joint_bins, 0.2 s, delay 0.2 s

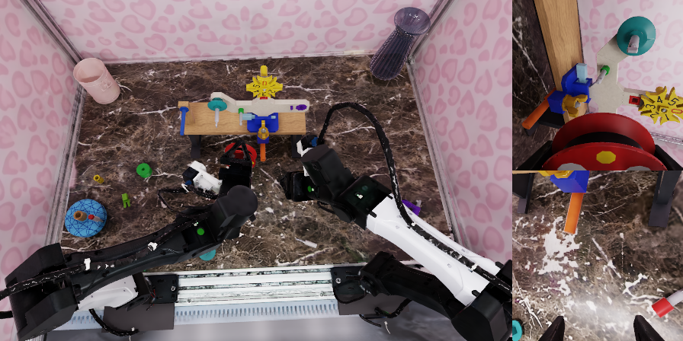R joints 38 68 48 -33 -2 34, 244 -108 137, 42 38 -82, 16 -92 -35, 57. L joints -64 80 46 12 -52 -107, 285 22 219, 95 -17 -26, 26 -5 96, 75. Camera 5 -2 879, 34 -1 -94, -4 -100 0

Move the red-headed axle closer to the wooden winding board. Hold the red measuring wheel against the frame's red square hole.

120 129 131 136 105 105 160 128 128 128 128 128 128 170
